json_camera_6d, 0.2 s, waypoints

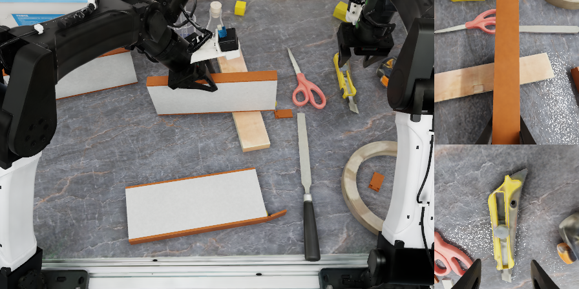R 309 -187 884, -1 48 88, 100 1 1, 52. L -12 -125 786, 61 39 69, -1 87 -49, 22. Camera 727, 2 -50 -87
{"right": {"position": [0.309, -0.187, 0.884], "rotation": [0.005, -0.877, 0.480, 1.000, 0.011, 0.009], "gripper": 0.052}, "left": {"position": [-0.012, -0.125, 0.786], "rotation": [0.789, -0.294, -0.539, -0.006, 0.874, -0.486], "gripper": 0.022}}

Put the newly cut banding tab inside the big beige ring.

{"right": {"position": [0.289, -0.186, 0.843], "rotation": [0.232, -0.832, 0.504, 0.972, 0.222, -0.082], "gripper": 0.046}, "left": {"position": [-0.023, -0.104, 0.804], "rotation": [0.830, -0.313, -0.461, 0.012, 0.837, -0.547], "gripper": 0.000}}
